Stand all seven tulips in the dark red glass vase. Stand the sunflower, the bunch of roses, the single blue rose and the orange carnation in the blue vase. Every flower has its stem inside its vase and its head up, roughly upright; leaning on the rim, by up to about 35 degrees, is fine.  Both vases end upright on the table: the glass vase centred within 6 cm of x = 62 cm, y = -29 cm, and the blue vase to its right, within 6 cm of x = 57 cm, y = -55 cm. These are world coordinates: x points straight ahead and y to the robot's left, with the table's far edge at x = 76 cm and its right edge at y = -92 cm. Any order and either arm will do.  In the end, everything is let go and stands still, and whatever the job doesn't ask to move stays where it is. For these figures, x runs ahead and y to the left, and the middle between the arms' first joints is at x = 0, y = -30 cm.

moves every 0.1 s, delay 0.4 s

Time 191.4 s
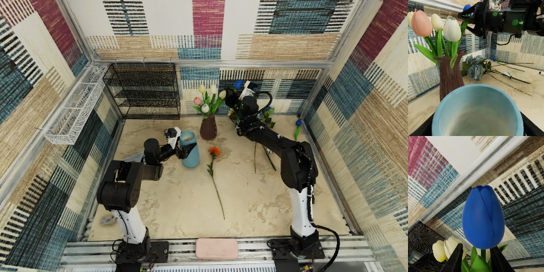C551 R531644439471490595572564528021 L485673388582501558558498418077

R497498498500500503500
R497498498500500503497
R497498498500500503497
R497498498500499503497
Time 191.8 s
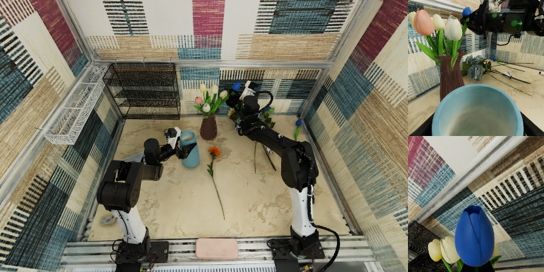C551 R533644440472491596574562527005 L485673388582501558558498418077

R497498498500499503497
R496498498500499503497
R496498498
R496498498
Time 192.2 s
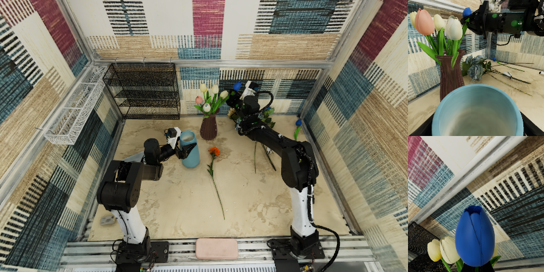C551 R534645440473491596574562527004 L485673388582501558558498418077

R496498498
R497498499
R498498499
R499498500
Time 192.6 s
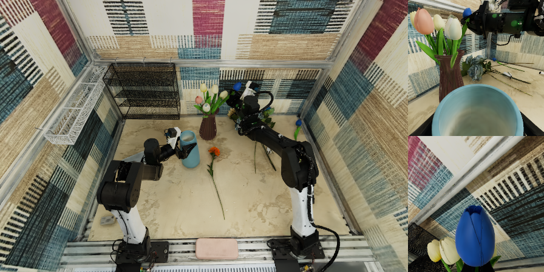C551 R534645440473491596573563526004 L485673388582501558558498418077

R500498500
hold
R500498500
R500498500
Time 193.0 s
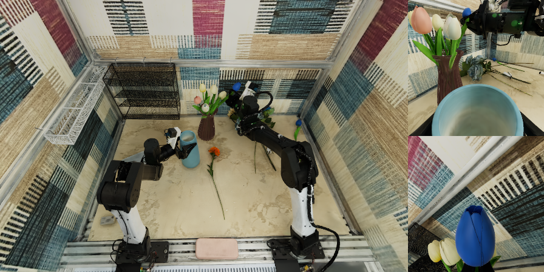C551 R533645440473491596572564526004 L485673388582501558558498418077

R500498500
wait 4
R501499500
R501499500
hold
R500497500502500499497
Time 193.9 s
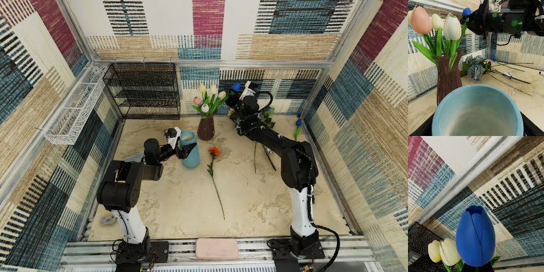C551 R532644440472491596572564527004 L485673388582501558558498418077

R499496499503499498497
R496493497505497496497
R494491495507495494497
R490488494510492491497
R488487492512490489498
R485488492513488486498
R484490492513487483498
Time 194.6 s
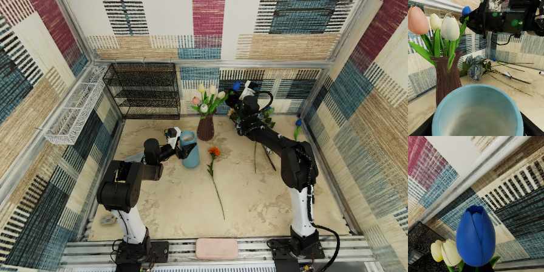C551 R532643439470489595572563530004 L485673388582501558558498418077

R480493493513485481498
R479495495512485479498
R476501496512485476498
R475507496511485475498
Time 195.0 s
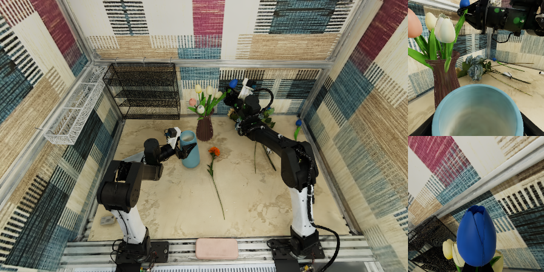C551 R527638437459480589571555544003 L485673388582501558558498418077

R474517496510487473498
R474527497508488472498
R477538499506491473498
R479544500505493475498
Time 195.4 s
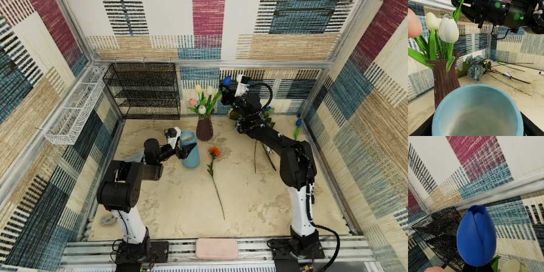C551 R519632434442475577566540563003 L485673388582501558558498418077

R484550501503496479498
R489554502502498482498
R495554505500500484498
R499554507498502485498
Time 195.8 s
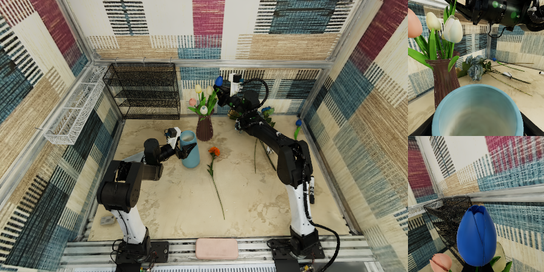C551 R511633432427478565562521576003 L485673388582501558558498418077

R500550510496504485498
R499546511495504484498
R499540512493504483498
R499535513492504482498
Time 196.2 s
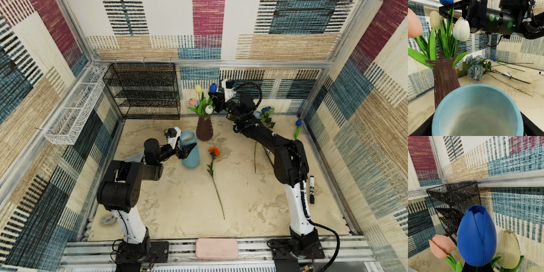C551 R506642430422484560559514580003 L485673388582501558558498418077

R502527512493505483498
R504526510494505484498
R506528509495505486498
R507529508495505487498
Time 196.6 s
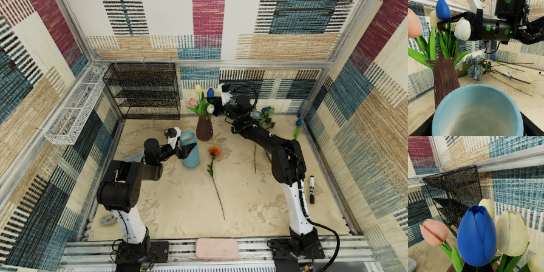C551 R504649431420492560559513580003 L485673388582501558558498418077

R508528509496505489498
R508526509497505489498
R508523509499504490498
R508519507499504491498
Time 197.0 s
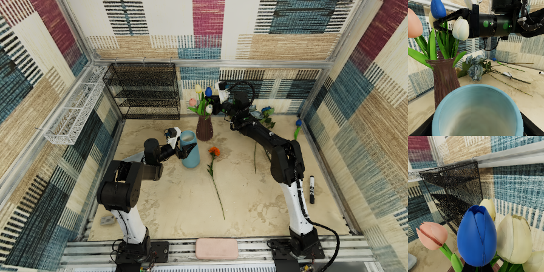C551 R502649432420498560559512580003 L485673388582501558558498418077

R507516505500503493498
R506512505500503494498
R507511505500502495498
R507511504499502496498
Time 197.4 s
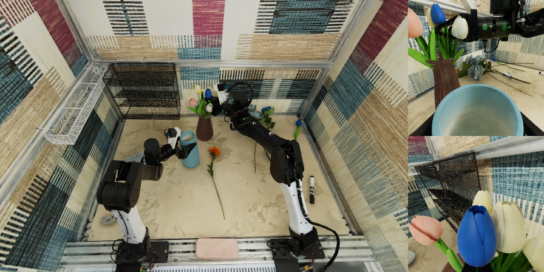C551 R502652433421503561561512579003 L485673388582501558558498418077

R506511504498502497498
R506511504498502497498
R506511504498502497498
R505511503498502498498
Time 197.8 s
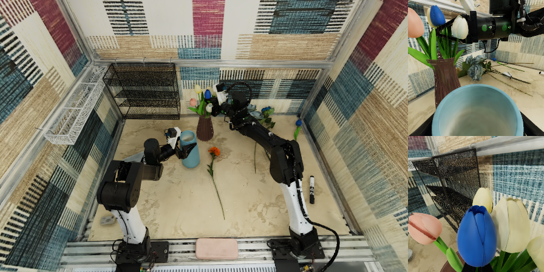C551 R502653433421504561561509579003 L485673388582501558558498418077

R505511503498502498498
R505511503498502498498
R505510503498502498498
R505510503498501498498
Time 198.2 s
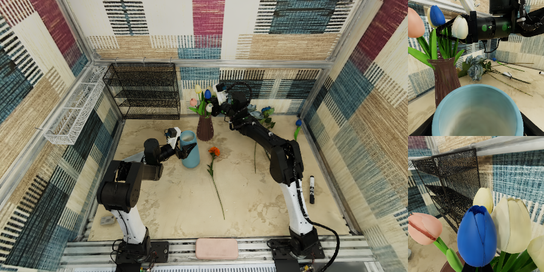C551 R502653433421504561561508578003 L485673388582501558558498418077

R504510502498501498498
R504510502498501498498
R504510502498501498498
R504510502498501498498
R504510502498501498498
R503510502498501498498
R503510502498501498498
R503510501497501498498
R503510501
R503509501
R502509501
R502509501
R502509501
R502509501
R502509501
R501508500
R502509501
R501508500
R501509500
R501508500498500499514
R501507500498500499506
R501505500497500500513
R491480495502496506507
R482472490503495508513
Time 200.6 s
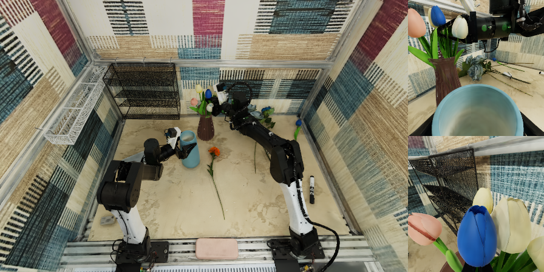C551 R503653433422505563563507578004 L485673388582501558558498418077

R481472490503494508507
R481472490502494509500
R481472490502494509500
R485471487502495509500
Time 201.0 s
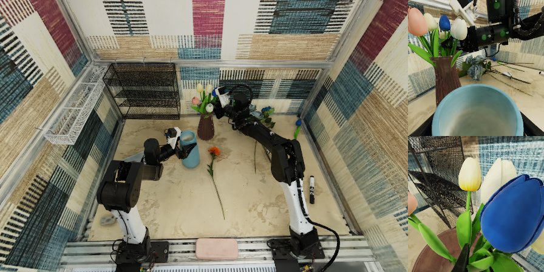C551 R508661436426514566567505574019 L485673388582501558558498418077

R488470484502495509500
R497469478502495509500
R505467471502495509500
R517464467502496509500
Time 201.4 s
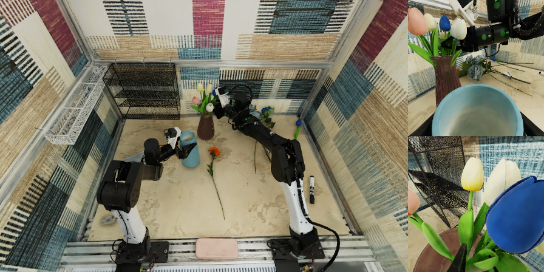C551 R508661436426514566567505574023 L485673388582501558558498418077

R527458467503497509500
R538453468503500509500
R542448469503501509500
R547441475502505508507
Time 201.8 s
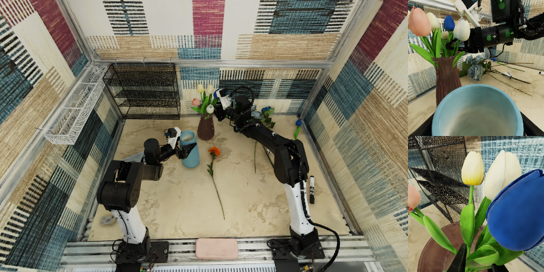C551 R511663432426516566567506574024 L485673388582501558558498418077

R551434482503508508507
R557436492501513507509
R563447500498517505505
R566458506494520504508
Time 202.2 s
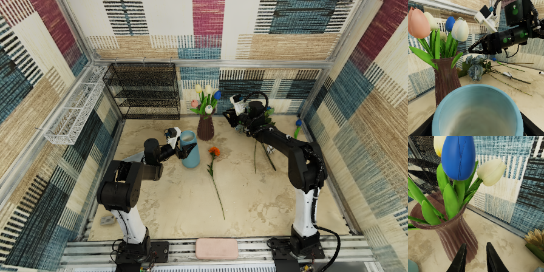C551 R530668426433526570574511566025 L485673388582501558558498418077

R568462510492522503506
R567460511494523503507
R565463512496524503500
R563478511496524502505
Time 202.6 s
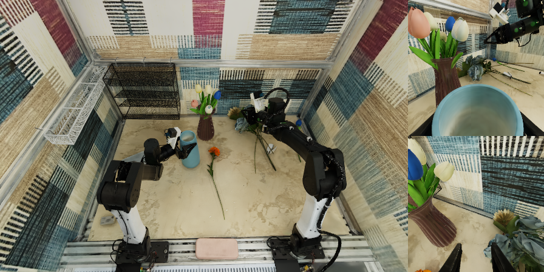C551 R555664425449536578586513550036 L485673388582501558558498418077

R562492512495524502500
R562502512496524502500
R562506512498524502500
R561505513501524501500
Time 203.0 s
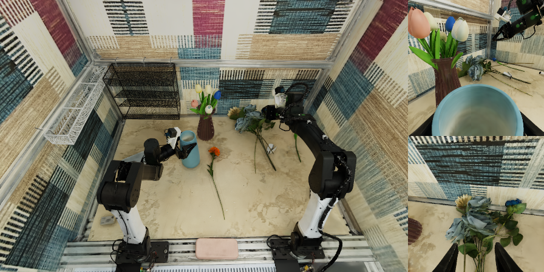C551 R583664428476551582597511522043 L485673388582501558558498418077

R560503516504524500500
R554502521505522500500
R550504524506520500500
R539502528507517501500
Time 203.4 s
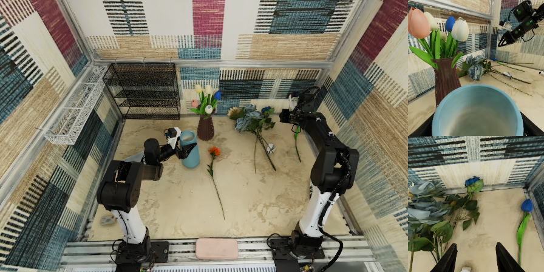C551 R608677427501567575600505494045 L485673388582501558558498418077

R531502528507514502500
R518496530509511503500
R508492531510508504500
R499485531512505505500
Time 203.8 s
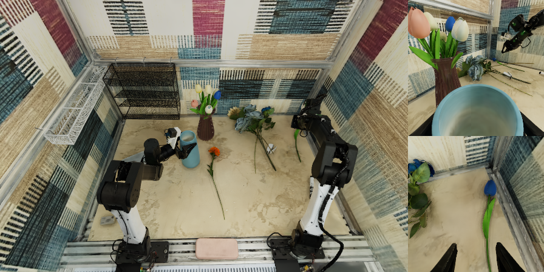C551 R629691426521575563596496472045 L485673388582501558558498418077

R493480531513503505500
R491474529514502505500
R491469528516502505500
R490467528517502505500
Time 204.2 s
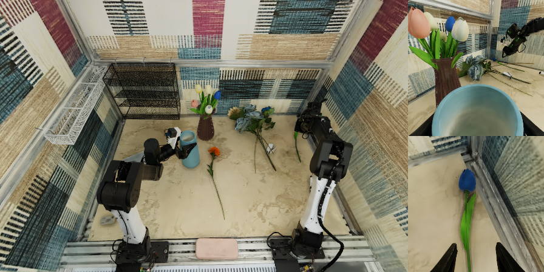C551 R639702427529580553593491463045 L485673388582501558558498418077

R490466528517502504500
R490466529517502504500
R490466529517502504500
R490468527516502504500
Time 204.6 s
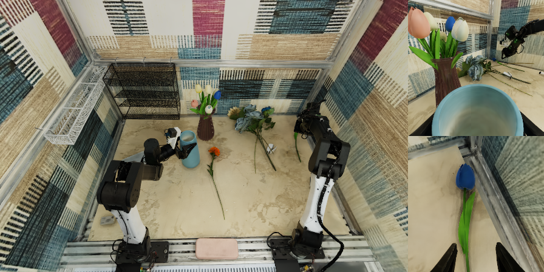C551 R640705427528582550592491463045 L485673388582501558558498418077

R492476522513501503500
R493483516510500502500
R494487511507500501500
R497490507505500500500
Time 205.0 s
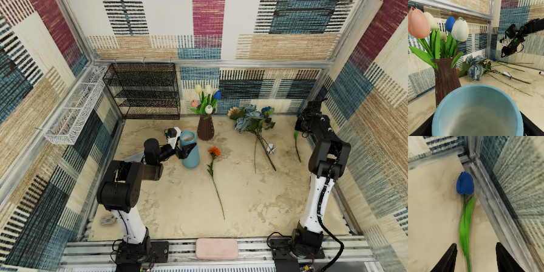C551 R640701429529580553592493461045 L485673388582501558558498418077

R500492503
R502494501
R502495499
R502496498
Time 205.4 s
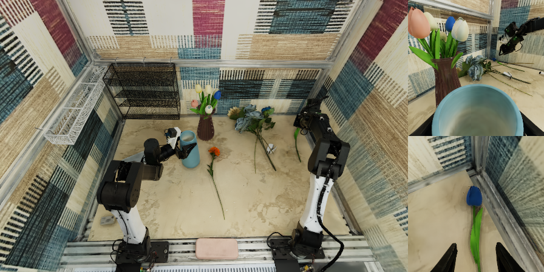C551 R638698434527576560591499459045 L485673388582501558558498418077

R501497498
R501497498
R500497499
R500497499
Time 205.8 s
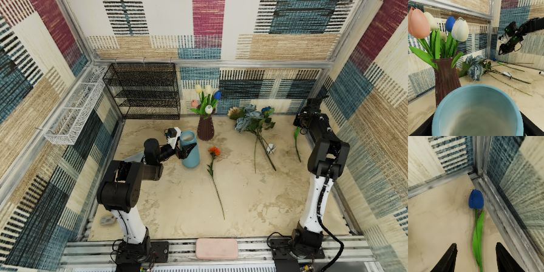C551 R638697435527575561591500459045 L485673388582501558558498418077

R500497499
R500498499
hold
R499502499
R500503499
R500503499
R500502498
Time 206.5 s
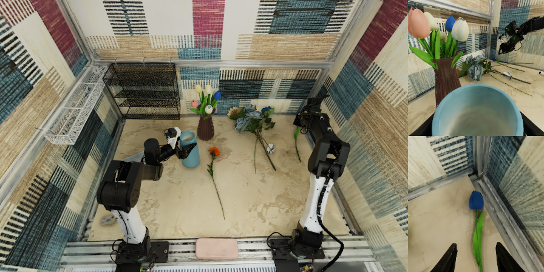C551 R638696435527574562591500459045 L485673388582501558558498418077

R500502499
R501505502
R502506505
R505511513500500500490
R509517520501500500490
R511531526500500500485
R512548525497500501490
R511557519495500502490
R510557512493501502495
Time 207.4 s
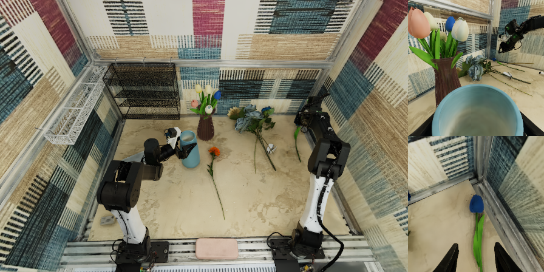C551 R638693437528572564591501460039 L485673388582501558558498418077

R507554503492501503500
R506549499492501502500
R504545494492501502500
R504543493492501502500
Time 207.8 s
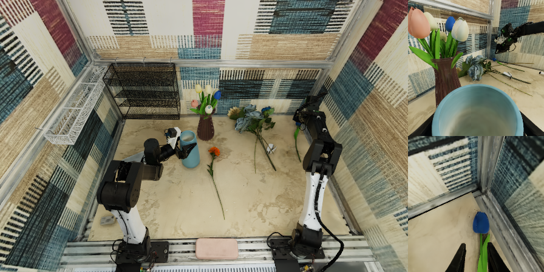C551 R641699446528570566592501460024 L485673388582501558558498418077

R504538494493501502500
R504537494494501502500
R504534495494501502500
R504531495495501502500
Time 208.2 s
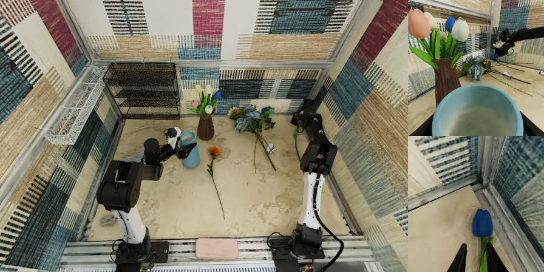C551 R641707447527572563592501460023 L485673388582501558558498418077

R504530495495501502500
R504530495495501502500
R504529495495501502500
R504529495495501501500
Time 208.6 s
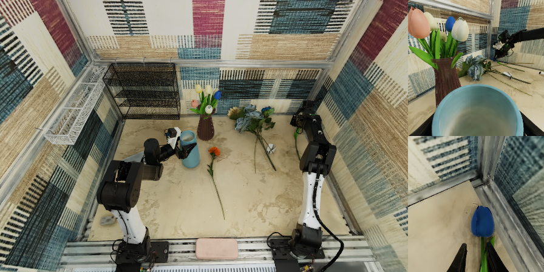C551 R641710446527574562592500460023 L485673388582501558558498418077

R504526494495501501500
R502516496497501501500
R501505499
hold
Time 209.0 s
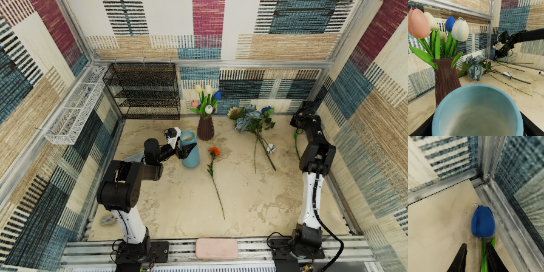C551 R641712446527574561592500460023 L485673388582501558558498418077

hold
R500498501
R500498501500500500477
R500498501500500500477
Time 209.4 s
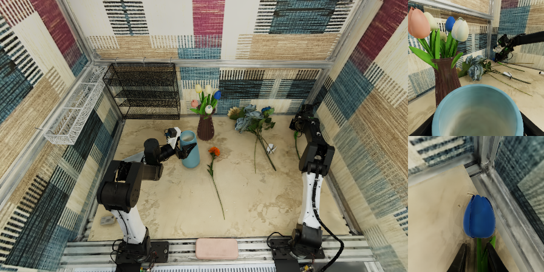C551 R642718445526577558591500459023 L485673388582501558558498418077

R500499501500500500492
hold
hold
hold
hold
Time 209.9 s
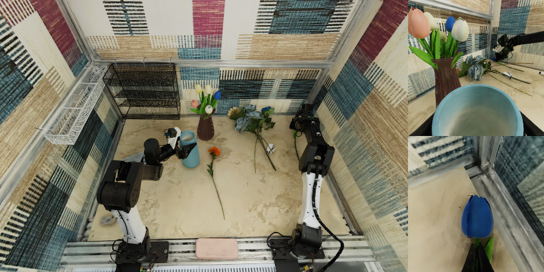C551 R642717445526577559591500460004 L485673388582501558558498418077

hold
hold
hold
R500496500
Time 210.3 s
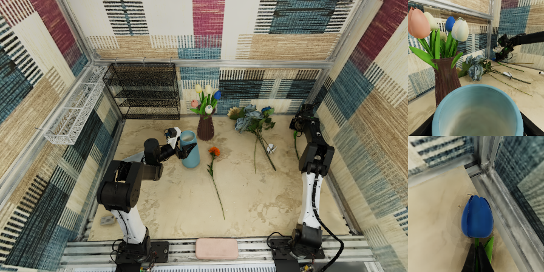C551 R642718445526577558591500459004 L485673388582501558558498418077

R500493501502500500498
R500486501503500499498
R500480502504500499498
R501468503506500498498
R501458504507500498498
R501448505509500497498
R502440507510500497498
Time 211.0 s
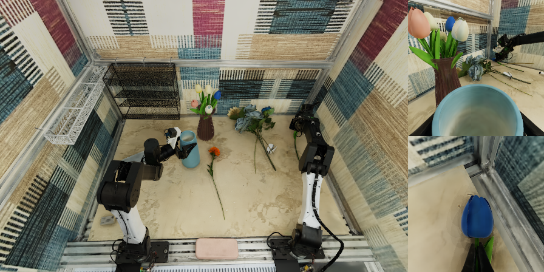C551 R642718445526577558591500460004 L485673388582501558558498418077

R502438506511500497498
R501441505512500497498
R501442502514500497498
R500442500516500496498
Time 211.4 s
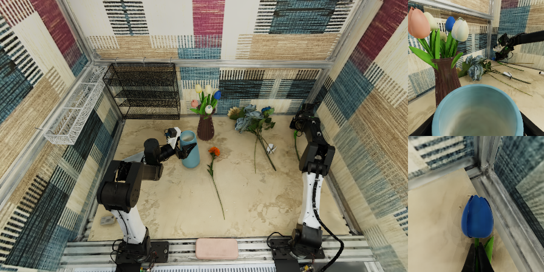C551 R642715445526576559591500460004 L485673388582501558558498418077

R501436498521500495498
R501428497527500494498
R501415492534500493498
R501403490541500492497
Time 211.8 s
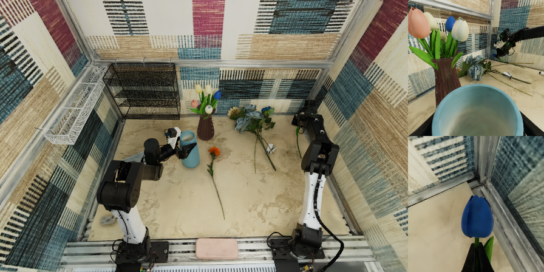C551 R642707445527573563591501460004 L485673388582501558558498418077

R500393484546500491497
R498388480550500490497
R494386473551500490497
R490385467552500490497
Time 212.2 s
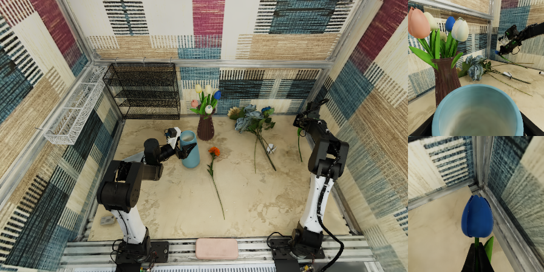C551 R640699438529563572592503460004 L485673388582501558558498418077

R484384464549500491497
R479383462547499492497
R471383463542499494497
R465386463537499495497
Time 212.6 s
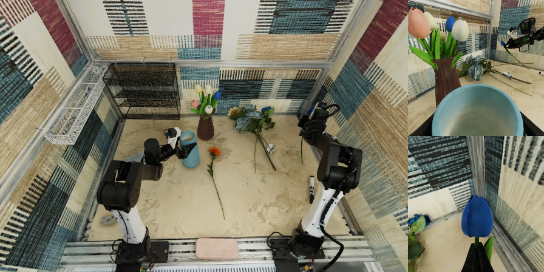C551 R639679429532533589592511462004 L485673388582501558558498418077

R455391467530498497497
R453398470525498499497
R454407472520499501497
R456411474517500502497
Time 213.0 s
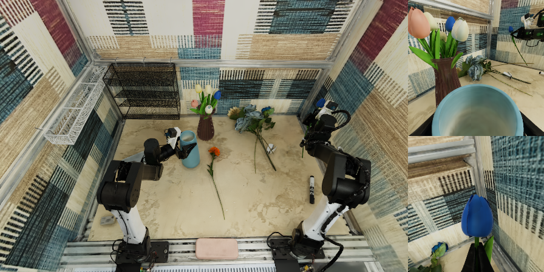C551 R634654419533498594593518468004 L485673388582501558558498418077

R455417477514498502497
R452423478513496503497
R447435482511493503497
R442445487509490503497
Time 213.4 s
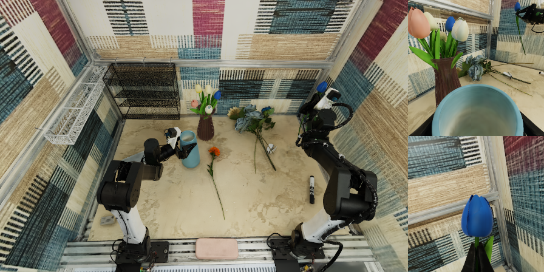C551 R618627414528476593595522477004 L485673388582501558558498418077

R435456492507485503497
R431462495507481503497
R426471501506477503497
R421480508504474502497
